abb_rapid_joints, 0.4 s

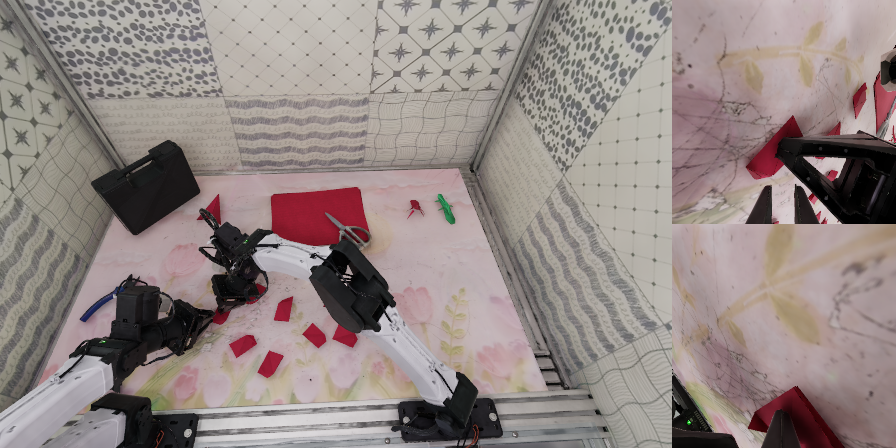R joints 54 143 118 -44 -33 34, 257 192 15, -28 57 -78, 32 -71 -63, 0. L joints -9 51 14 -11 18 -70, 223 211 42, 55 -43 -71, 58 -41 70, 15. Camera -106 -68 794, 62 -3 -79, -5 -100 0
T_ROB_R: MoveAbsJ [53.6,143.3,117.6,-43.9,-33.4,33.6], vmax, fine, tool0;
T_ROB_R: g_MoveTo 0.0;
T_ROB_L: MoveAbsJ [-9.4,51.4,13.6,-10.9,18.0,-70.0], vmax, fine, tool0;
T_ROB_L: g_MoveTo 15.3;

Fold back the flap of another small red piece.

T_ROB_R: MoveAbsJ [53.5,145.0,116.3,-45.2,-31.7,33.4], vmax, fine, tool0;
T_ROB_L: MoveAbsJ [-7.3,47.0,10.5,-15.3,18.4,-69.0], vmax, fine, tool0;
T_ROB_L: g_MoveTo 16.0;
